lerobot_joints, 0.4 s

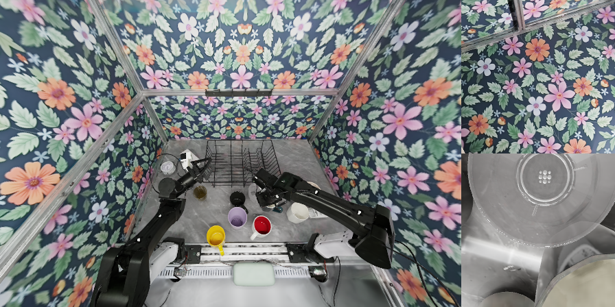R joints 48 84 69 -64 3 31, 203 -97 128, 16 9 -98, 31 -95 -3, 32. L joints -6 63 25 58 45 -91, 301 149 307, 58 -79 22, -33 3 95, 95. Camera -48 64 801, 63 0 -77, -1 -100 0
{"right_j1.pos": 48.1, "right_j2.pos": 84.4, "right_j3.pos": 68.7, "right_j4.pos": -64.3, "right_j5.pos": 3.3, "right_j6.pos": 30.5, "right_grip.pos": 34, "left_j1.pos": -6.2, "left_j2.pos": 63.5, "left_j3.pos": 25.3, "left_j4.pos": 58.5, "left_j5.pos": 45.3, "left_j6.pos": -90.9, "left_grip.pos": 100}

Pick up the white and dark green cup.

{"right_j1.pos": 48.3, "right_j2.pos": 85.9, "right_j3.pos": 62.5, "right_j4.pos": -56.2, "right_j5.pos": 3.7, "right_j6.pos": 30.8, "right_grip.pos": 31, "left_j1.pos": -6.2, "left_j2.pos": 63.5, "left_j3.pos": 25.3, "left_j4.pos": 58.5, "left_j5.pos": 45.3, "left_j6.pos": -90.9, "left_grip.pos": 100}
